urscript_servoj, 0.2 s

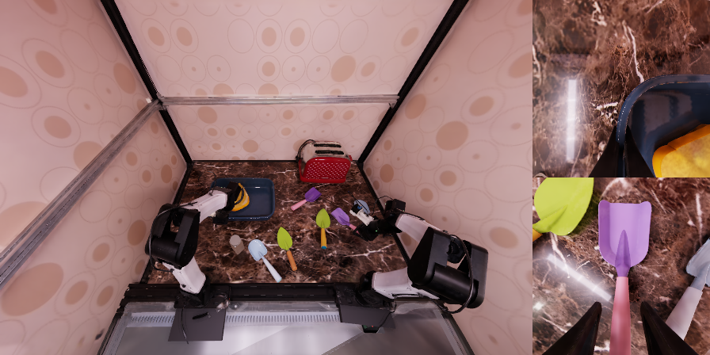R joints -23 85 42 -37 -19 -62, 253 -378 41, 29 22 -93, 58 -82 -1, 50. L joints -16 102 62 -51 -27 -108, 308 297 56, 11 43 -89, 99 0 12, 4. Camera -54 64 798, 64 -1 -77, -1 -100 0
servoj([-0.3982, 1.4881, 0.7360, -0.6471, -0.3357, -1.0804]) # right
rq_move(111) # right
servoj([-0.2730, 1.7724, 1.0851, -0.8920, -0.4694, -1.8838]) # left
rq_move(244) # left

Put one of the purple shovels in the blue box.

servoj([-0.4007, 1.4875, 0.7108, -0.6203, -0.3047, -1.0614]) # right
rq_move(110) # right
rq_move(255) # left
